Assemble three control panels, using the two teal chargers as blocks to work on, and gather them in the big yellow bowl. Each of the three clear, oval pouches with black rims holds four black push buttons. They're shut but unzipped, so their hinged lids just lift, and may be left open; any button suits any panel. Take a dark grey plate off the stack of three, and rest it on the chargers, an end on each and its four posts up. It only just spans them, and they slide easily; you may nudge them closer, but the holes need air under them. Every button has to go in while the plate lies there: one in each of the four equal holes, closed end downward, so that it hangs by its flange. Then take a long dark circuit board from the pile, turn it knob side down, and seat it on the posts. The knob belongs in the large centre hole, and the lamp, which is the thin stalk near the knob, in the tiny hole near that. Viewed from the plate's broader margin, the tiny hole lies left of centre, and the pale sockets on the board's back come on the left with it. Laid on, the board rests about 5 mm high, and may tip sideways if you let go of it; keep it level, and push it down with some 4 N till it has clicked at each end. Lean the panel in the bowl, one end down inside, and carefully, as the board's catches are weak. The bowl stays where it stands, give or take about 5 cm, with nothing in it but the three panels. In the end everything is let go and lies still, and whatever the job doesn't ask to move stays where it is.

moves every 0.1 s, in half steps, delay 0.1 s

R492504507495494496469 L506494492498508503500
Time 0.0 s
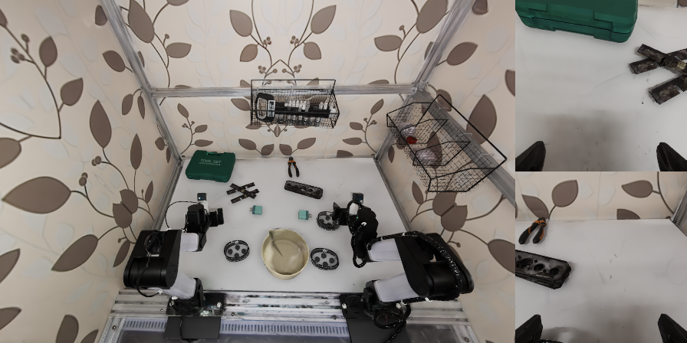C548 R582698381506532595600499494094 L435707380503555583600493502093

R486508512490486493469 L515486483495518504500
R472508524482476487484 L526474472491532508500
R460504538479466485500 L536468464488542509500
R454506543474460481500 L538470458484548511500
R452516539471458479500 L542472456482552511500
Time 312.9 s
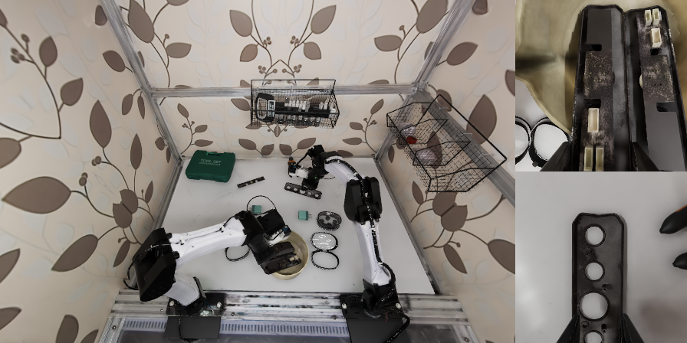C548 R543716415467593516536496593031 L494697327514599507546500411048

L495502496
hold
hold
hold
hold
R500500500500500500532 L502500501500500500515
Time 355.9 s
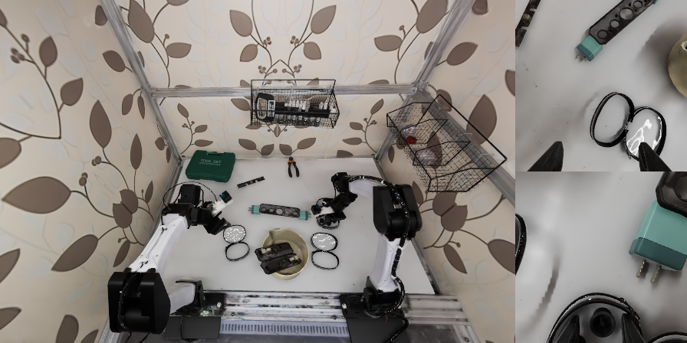C548 R559720370456589489472498596032 L457686357549580535560498420062

hold
R500500500499500502495
R500500500499500502495
R500500500499500502494
R498500499499498502494
R498500499500498500494
R498498499500498500494
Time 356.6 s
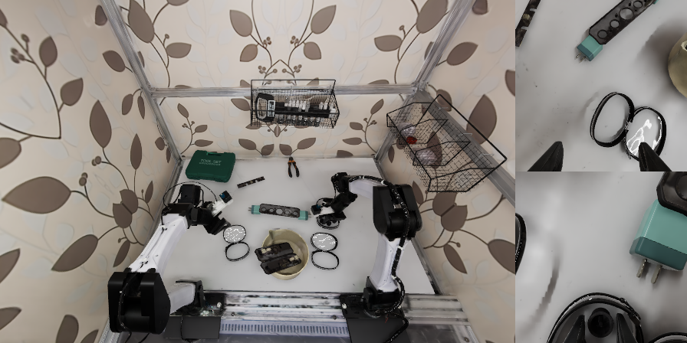C548 R559720370456589489472498596022 L457686357549580535560498420062

R498498499500500500494
R500498500500500500494
R500498500500500500495
R500498500500500500495
R497470500504500501507
R496444499507502500500
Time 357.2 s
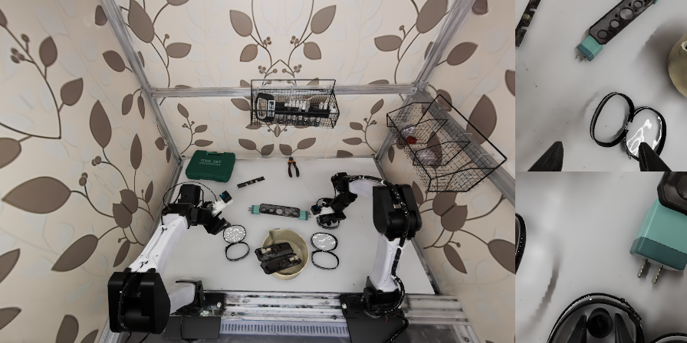C548 R559720370457589489472499596020 L457686357549580535560498420062

R475410507509510502500
R453378517512518501500
R427396528509524502500
R413430528503530502500
R412466522498534503500
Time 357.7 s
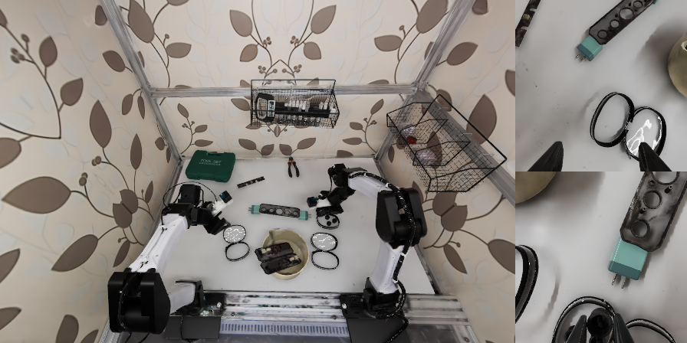C548 R549706373456590495479495598020 L457686357549580535560498420062

R434482519498530503500
R433484530504532505500
R426486540506534505500
R410490545506536505500
R426490543508528503500
